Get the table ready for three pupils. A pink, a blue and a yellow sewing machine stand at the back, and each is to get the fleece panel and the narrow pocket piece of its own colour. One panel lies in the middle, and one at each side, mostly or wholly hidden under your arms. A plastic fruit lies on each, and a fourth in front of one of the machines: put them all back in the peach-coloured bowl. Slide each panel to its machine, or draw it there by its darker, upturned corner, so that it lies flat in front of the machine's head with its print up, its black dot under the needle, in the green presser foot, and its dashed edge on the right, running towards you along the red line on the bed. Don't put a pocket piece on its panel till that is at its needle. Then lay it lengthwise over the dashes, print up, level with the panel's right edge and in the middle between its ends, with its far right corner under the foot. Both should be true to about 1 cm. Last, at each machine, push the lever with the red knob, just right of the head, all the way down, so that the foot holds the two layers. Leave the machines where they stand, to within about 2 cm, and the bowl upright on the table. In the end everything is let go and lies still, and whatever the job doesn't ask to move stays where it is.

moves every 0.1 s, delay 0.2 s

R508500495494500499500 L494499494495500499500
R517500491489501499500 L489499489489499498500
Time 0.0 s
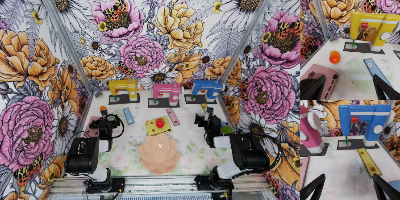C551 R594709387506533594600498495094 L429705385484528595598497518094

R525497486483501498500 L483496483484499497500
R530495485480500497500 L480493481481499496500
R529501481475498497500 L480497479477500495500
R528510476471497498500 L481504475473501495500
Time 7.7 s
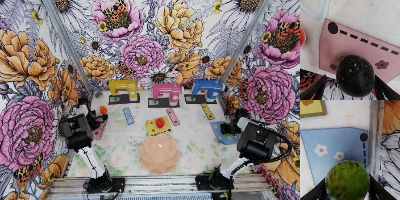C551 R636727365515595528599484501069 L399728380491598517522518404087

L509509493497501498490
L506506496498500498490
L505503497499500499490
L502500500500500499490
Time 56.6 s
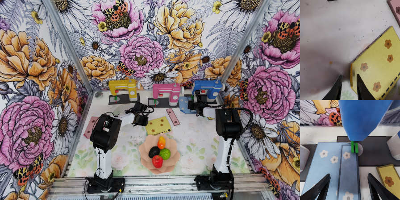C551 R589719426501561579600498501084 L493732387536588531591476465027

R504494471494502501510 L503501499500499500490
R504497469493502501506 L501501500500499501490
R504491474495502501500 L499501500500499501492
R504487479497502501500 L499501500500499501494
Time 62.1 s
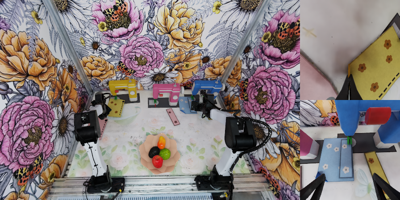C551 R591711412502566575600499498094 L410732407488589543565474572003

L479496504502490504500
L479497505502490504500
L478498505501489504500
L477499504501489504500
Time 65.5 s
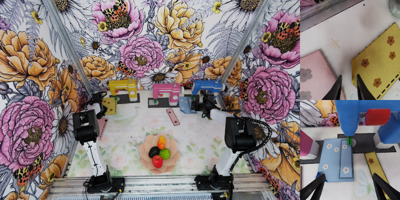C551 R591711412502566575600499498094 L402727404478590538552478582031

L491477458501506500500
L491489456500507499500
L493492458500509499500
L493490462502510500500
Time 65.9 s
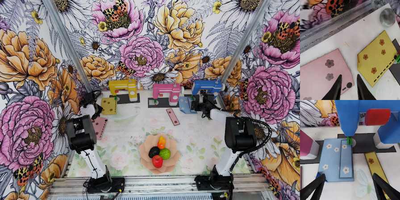C551 R591711412502566575600499498094 L397719392478589540553477581031

L492487465504510500500
L491487466505510501500
L491488467505510501500
L491490467505511501500
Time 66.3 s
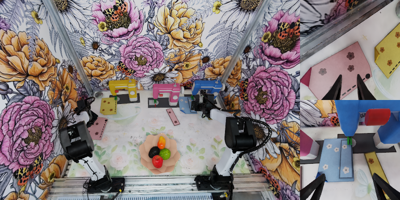C551 R591711412502566575600499498094 L392719378481590538557478580031

L493491469505511501500
L497491480505510501500
L499491485505509501500
L500491487505509501500
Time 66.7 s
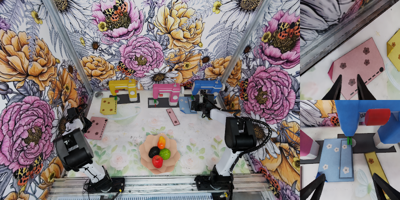C551 R591711412502566575600499498094 L387719366482590539560479577031

L500492484505508501500
L500492486505507501500
L502492490505507501500
L503492493505507501500
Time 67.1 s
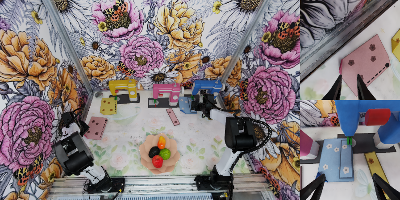C551 R591711412502566575600499498094 L385719360483590540563478575031

L503493493504506501500
L503493494504505501500
L504493494504505501500
L504493493504505500500
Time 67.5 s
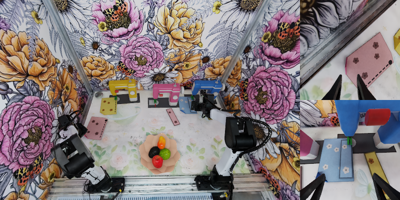C551 R591711412502566575600499498094 L384719358484590541565478573031

L504493495504504500500
L505493498504504500500
L508493500503504500500
L508494500503504500500
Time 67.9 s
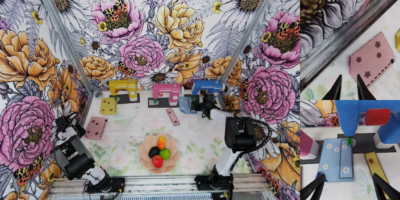C551 R591711412502566575600499498094 L382719356484589542566478572031

L508494500503503500500
L508494500503503500500
L507494501503502500500
L504496501
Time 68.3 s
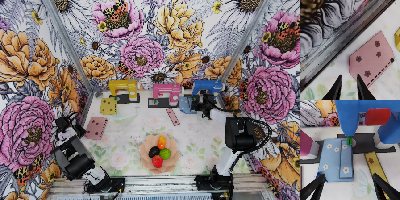C551 R591711412502566575600499498094 L383718355485589543567477571031

L503499501
hold
hold
hold
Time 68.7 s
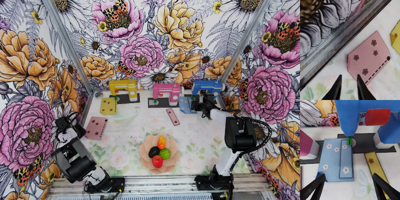C551 R591711412502566575600499498094 L384717356485588545568476570031

hold
L498510502
L498519505
L497526507
L496528509
L495525510
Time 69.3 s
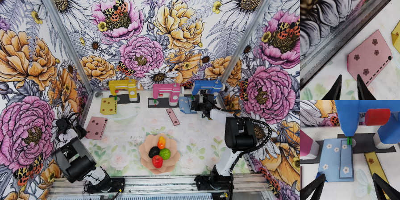C551 R591711412502566575600499498094 L384721355486588545568476570031

L495519510
L495515510
L496513508
L497514507
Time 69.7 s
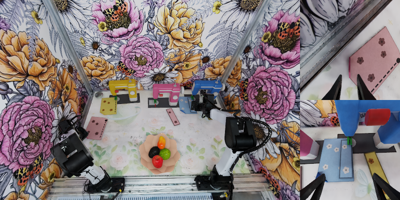C551 R591711412502566575600499498094 L384727357486588545568476569031

L497514506
L498515505
L498513504
L498511503
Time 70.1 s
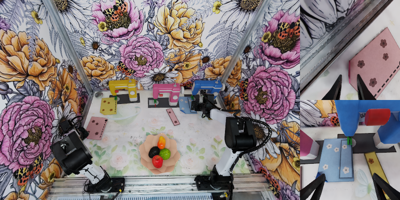C551 R591711412502566575600499498094 L383729358485588545569476569031

L499509503
L499508502
L499508502
L500508501499499499495
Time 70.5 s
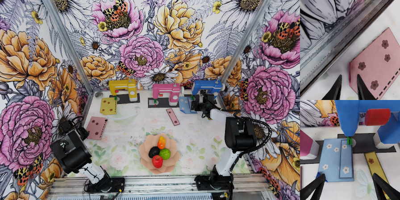C551 R591711412502566575600499498094 L383730359485588546569476568031

L500508501499499499495
L500506501499499499490
L499503501499499499490
L499501500500499500490
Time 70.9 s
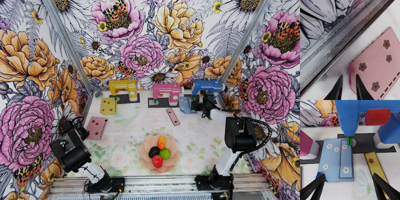C551 R591711412502566575600499498094 L383732359486588545568476569024

L498499501500500500490
L498498501500500501492
L499499500500500501494
L498499500500500501495
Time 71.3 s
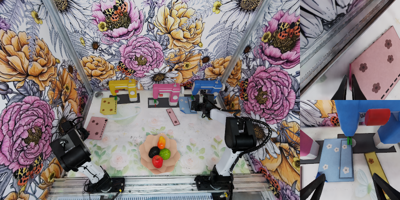C551 R591711412502566575600499498094 L383732359486588545568475569008

L499499500500500500495
hold
hold
hold
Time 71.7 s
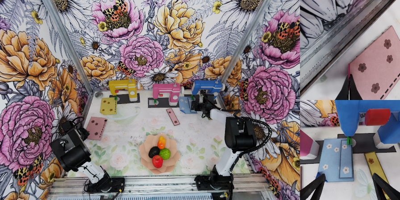C551 R591711412502566575600499498094 L383732359486588545568476569003

L507493499500500500505
L514486498
L528485497
L538485496501501500500
L545492494
L546498493499500498500
L544500495
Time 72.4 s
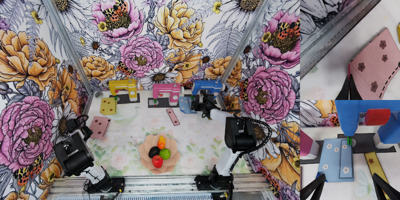C551 R591711412502566575600499498094 L393728360486588546570476567003

L543499497499499499500
L542499498
L541499498500498499500
L540499498
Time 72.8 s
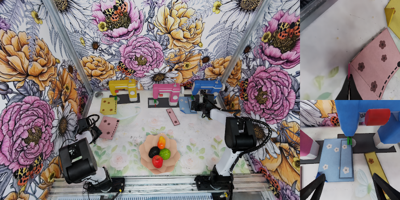C551 R591711412502566575600499498094 L409728361489588546573475564003

L539499499500497499500
L538499501500496500500
L537500503500496500500
L535500506500495500500
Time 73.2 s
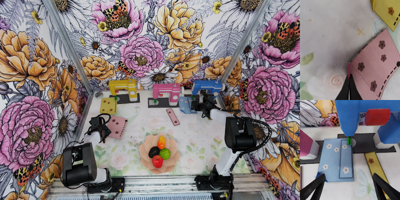C551 R591711412502566575600499498094 L424728363491588546574475562003

L533500510500494500500
L531499516500492500500
L531497523501492500500
L530495526502491500500
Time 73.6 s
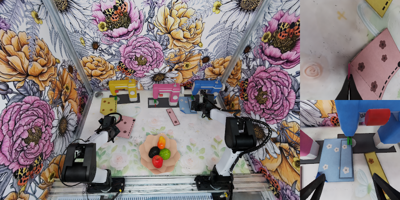C551 R591711412502566575600499498094 L437729365492589545575475562003

L529495526501491501500
L528496525501491501500
L527496524500491501500
L527499523500491501500
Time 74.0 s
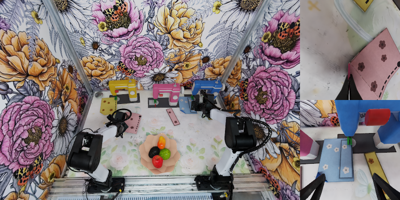C551 R591711412502566575600499498094 L449728374491588546572474564003

L527502523500491501500
L527504522500492502500
L527504522499492502500
L526502522499492502500
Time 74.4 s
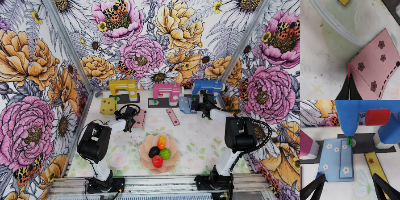C551 R591711412502566575600499498094 L461729383489588546569473567003

L527499523499492502500
L526499521499492502500
L523500518499493503500
L514501511498494503500
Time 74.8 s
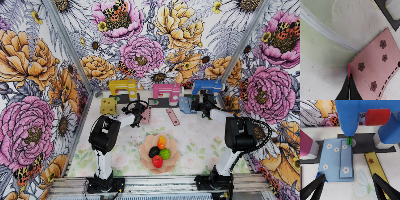C551 R591711412502566575600499498094 L472729392488588546565472570003

L509503508498494503500
L506504506497494503500
L506504507498495504500
L506504505498496504500
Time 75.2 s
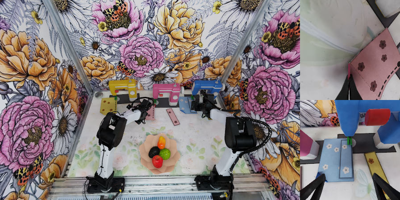C551 R591711412502566575600499498094 L478730397486588546562472573003

L503503502498497504500
L501503501498497503500
L500503502499497503500
L501503503499497503500
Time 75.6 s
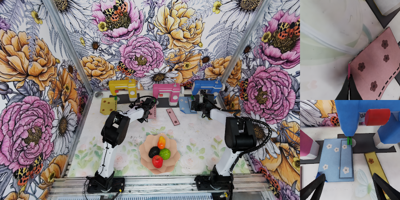C551 R591711412502566575600499498094 L481731400485588545561473574003

L502503503499497504500
L502502502499498504500
L500502500499498504500
L497501498498498503500
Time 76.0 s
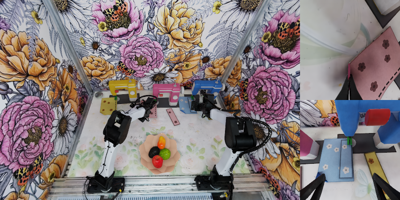C551 R591711412502566575600499498094 L483731402484588545560472575003

L496501498498498503500
L495501498499499503500
L495502498499499503500
L495502497499499503500
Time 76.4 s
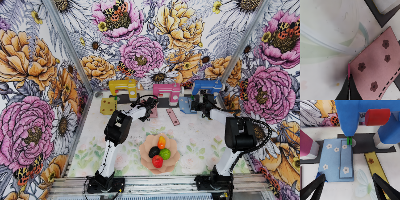C551 R591711412502566575600499498094 L484731402484588544559473576003

L495502497499499503500
L496502498499499503500
L498502498
hold
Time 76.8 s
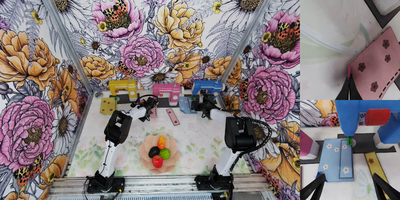C551 R591711412502566575600499498094 L483731401482588544559474576003

hold
L501498501
L501498501
L501498501
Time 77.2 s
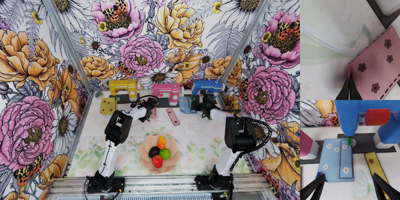C551 R591711412502566575600499498094 L482732401480588543559476577003

L501499501
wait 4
R509504499500498500495 L501499501500500499521
R518508498500495500495 L501500501500500499521
R528513497501493500490 L501500501500500499514
R533519495501491500490
R530526493500488500490 L501491497
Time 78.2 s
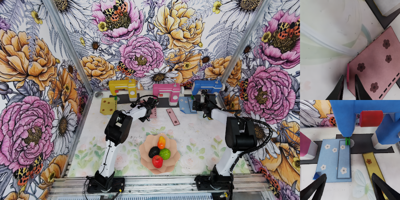C551 R597710413502564577600499499086 L482732401481588543559475577023

R526529493500486500490 L502480494
R524528493501485500490 L505468491500501500519
R523525493502484500493 L507456489501501500519
R520523494502485500500 L518452489504505501530
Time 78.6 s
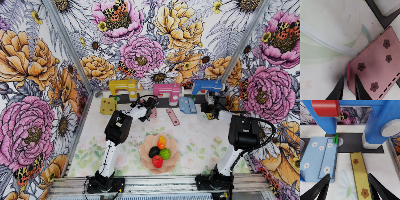C551 R611715412498564577600498505071 L483731400480589542559477577031

R516521494502486500500 L526453491506508503520
R505516496501488501500 L533465493508511506517
R496509498501490501500 L536477494508512508507
R492505500501493501500 L535486497509513510500
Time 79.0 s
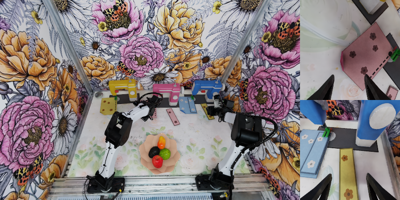C551 R620721410492563578599497513068 L492721398483587547565474571063

R492503500501494501500 L535492501509513512500
R493504500501496502500 L535500504509513513500
R494505500500496502500 L535506504509513514500
R495505499500497502500 L535506503509513514500
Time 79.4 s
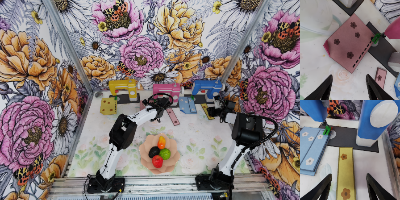C551 R619721410489562578599497516068 L506717397484581557576474559067

R496506498 L536502505510513514500
R498503499 L538499507511513514500
R499502499 L538499507511512515500
R500503499 L537500505511512516500
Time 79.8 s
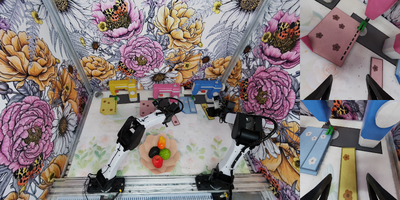C551 R618721410486561578598498519068 L520719397484575565587480545067

R500503498 L535501504511511516500
R500502499 L521501504508507513500
L517499505508506512500
L514498506507505511500
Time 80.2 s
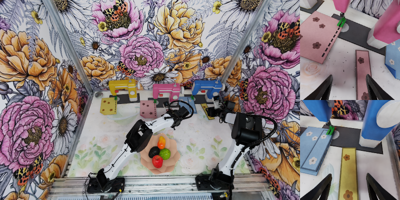C551 R618722410486561578598498519068 L534721397485567573594487532067

R500501499 L515498505507505510500
L513500503506504509500
R500501499 L512501500505504509500
R501501498 L510500501504503508500
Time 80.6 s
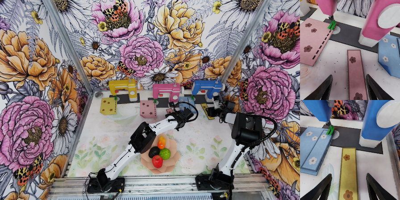C551 R618722410486561578598498519068 L539720399484562577596492526067

R500501499 L507500502504502508500
R500501499 L505501502503501508500
L503502501503501508500
L504503500502502508500
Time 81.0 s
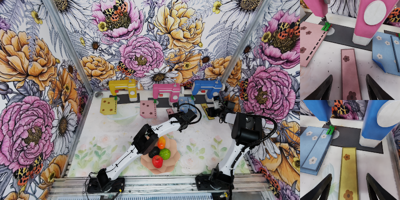C551 R618722410486561578598498519068 L544720399485558580597494523067

L501503499502502508500
L500502499502501506500
L497501500501500505500
L497501501501500504500
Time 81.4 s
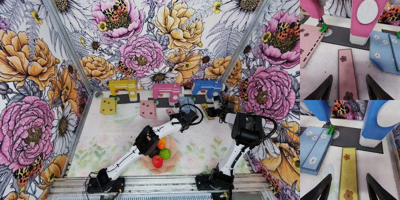C551 R618722410486561578598498519068 L546720399484557581598497521067

L497501501501500504500
L496502501501499504500
L497502500501499503500
L498502500
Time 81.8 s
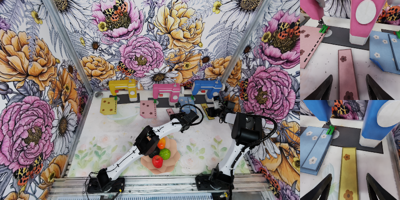C551 R618722410486561578598498519068 L546720399484556581598499521067

hold
hold
hold
hold
